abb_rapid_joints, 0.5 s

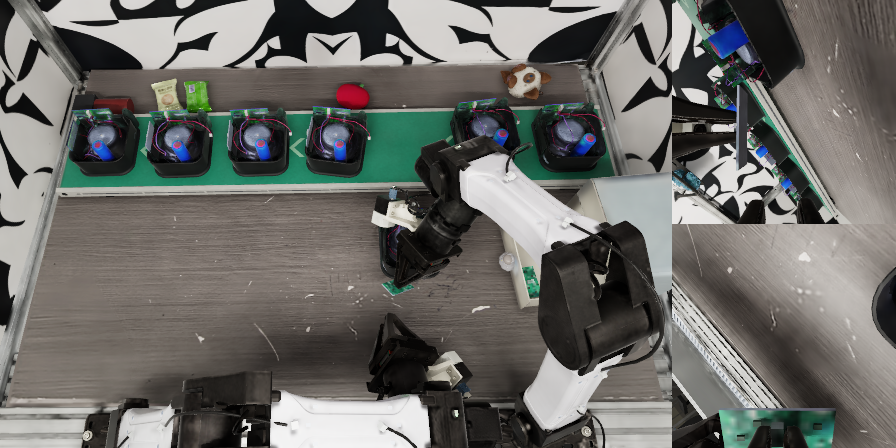R joints 22 107 78 -77 -36 -17, 227 -111 110, -43 46 -78, 39 -68 -62, 5. L joints -89 129 100 -74 -60 15, 151 -86 116, 87 13 -48, -48 43 -76, 16. Camera -17 -20 881, 41 2 -91, -1 -100 -2
T_ROB_R: MoveAbsJ [21.8,107.1,78.0,-77.4,-35.6,-17.1], vmax, fine, tool0;
T_ROB_R: g_MoveTo 5.2;
T_ROB_L: MoveAbsJ [-89.1,128.6,99.9,-74.3,-60.4,14.8], vmax, fine, tool0;
T_ROB_L: g_MoveTo 16.2;

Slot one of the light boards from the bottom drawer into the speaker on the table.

T_ROB_R: MoveAbsJ [21.8,106.1,78.0,-77.2,-35.8,-17.1], vmax, fine, tool0;
T_ROB_R: g_MoveTo 0.0;
T_ROB_L: MoveAbsJ [-88.6,128.8,101.1,-74.6,-60.5,15.6], vmax, fine, tool0;
T_ROB_L: g_MoveTo 24.4;
